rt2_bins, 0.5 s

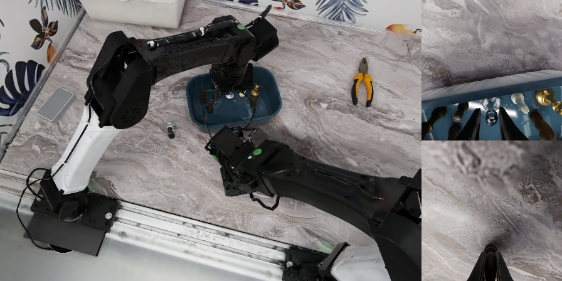R 160 -69 29, 19 7 -98, 44 -90 2, 12. L 403 17 45, 21 7 -97, 25 -97 -2, 23. Camera -49 -50 722, 39 11 -92, 25 -97 -1

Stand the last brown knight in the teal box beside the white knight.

0 156 123 180 129 127 128 255 109 153 171 128 129 122 192
